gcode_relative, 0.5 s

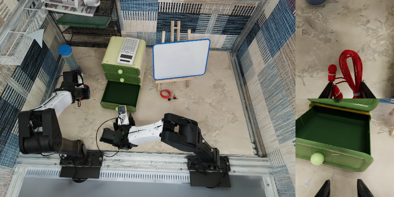R 211 107 63, 89 5 -45, 9 -99 7, 39. L 336 349 72, 53 7 -84, 13 -99 0, 34. Camera -144 -7 907, 48 1 -88, 3 -100 1

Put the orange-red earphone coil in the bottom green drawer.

T1 G91 G1 X29.1 Y-102.8 Z26.2 A-2.5 B9.5 C20.7 S30.3
T2 G91 G1 X-5.1 Y-34.4 Z29.0 A-1.1 B3.8 C11.0 S29.8
